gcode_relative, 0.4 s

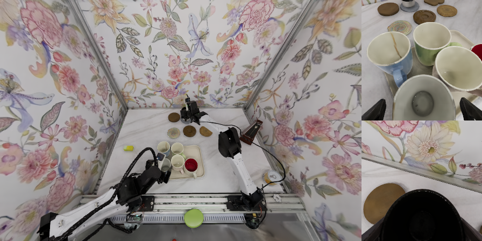R 614 7 103, 78 26 -57, 31 -95 0, 89. L 173 160 112, 71 -36 -60, -45 -89 1, 94. Camera -62 60 793, 64 0 -77, 0 -100 0

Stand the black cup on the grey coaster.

T1 G91 G1 X0.5 Y-0.9 Z-3.2 A0.0 B0.0 C0.0 S65.9
T2 G91 G1 X1.5 Y-1.0 Z-2.5 A0.0 B0.0 C0.0 S95.4
